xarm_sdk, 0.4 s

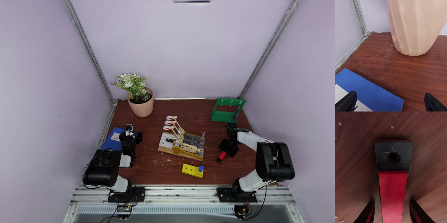R 243 -304 14, -1 0 -100, -69 -73 1, 46. L 358 325 95, 94 19 -28, 17 -98 -8, 86. Camera -123 67 884, 64 1 -77, 0 -100 -1
right.set_servo_cartesian([243.4, -304.2, 13.7, 179.7, 0.3, -43.4])
right.set_gripper_position(451)
left.set_servo_cartesian([358.3, 325.5, 95.0, -163.1, -73.2, -6.5])
left.set_gripper_position(850)

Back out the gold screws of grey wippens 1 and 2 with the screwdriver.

right.set_servo_cartesian([225.7, -298.7, 43.2, 177.6, 2.5, -43.0])
right.set_gripper_position(452)
left.set_servo_cartesian([358.3, 325.5, 95.1, -163.1, -73.2, -6.4])
